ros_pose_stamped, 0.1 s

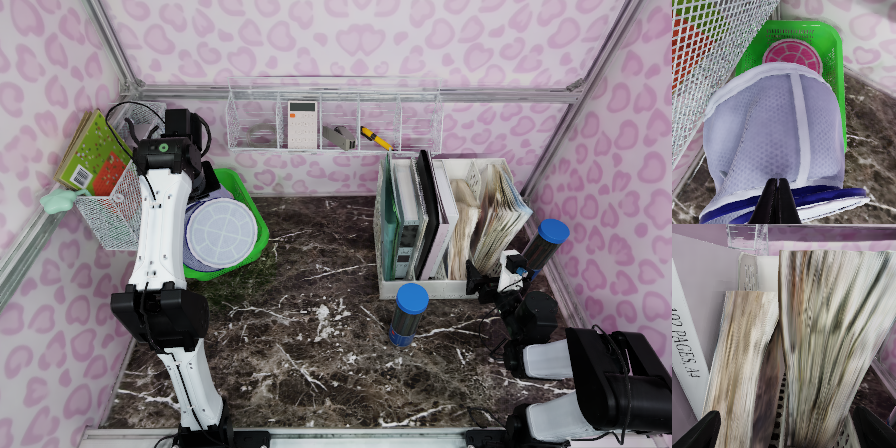R 361 -299 163, 99 12 -4, 12 -99 4, 91. L 447 376 316, 48 29 -83, 51 -86 -1, 2. Camera -118 60 885, 64 0 -77, 0 -100 -1
right_pose: {position: {x: 0.3606, y: -0.2991, z: 0.1632}, orientation: {x: -0.720, y: -0.057, z: -0.691, w: 0.029}}
right_gripper: {position: 0.0912}
left_pose: {position: {x: 0.4469, y: 0.3761, z: 0.3157}, orientation: {x: -0.923, y: -0.252, z: -0.280, w: 0.080}}
left_gripper: {position: 0.0023}

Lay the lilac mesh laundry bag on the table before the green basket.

right_pose: {position: {x: 0.3606, y: -0.2992, z: 0.1633}, orientation: {x: -0.720, y: -0.057, z: -0.691, w: 0.028}}
left_pose: {position: {x: 0.4360, y: 0.3734, z: 0.3172}, orientation: {x: -0.922, y: -0.252, z: -0.284, w: 0.081}}
left_gripper: {position: 0.0000}
